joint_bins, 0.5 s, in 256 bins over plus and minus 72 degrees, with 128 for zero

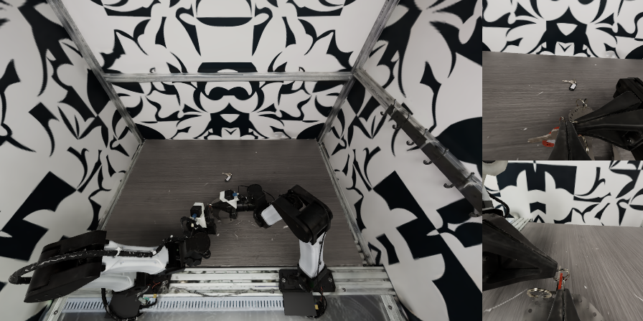R joints 37 112 37 67 -54 -10, 254 46 115, 0 100 -9, 100 1 5, 2. L joints -71 83 21 40 -65 -25, 232 75 133, 98 -11 -18, -10 -99 8, 2. Camera -54 -53 802, 63 -1 -78, -1 -100 1

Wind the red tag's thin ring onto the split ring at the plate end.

129 127 128 126 128 138 0 128 128 128 128 128 128 0
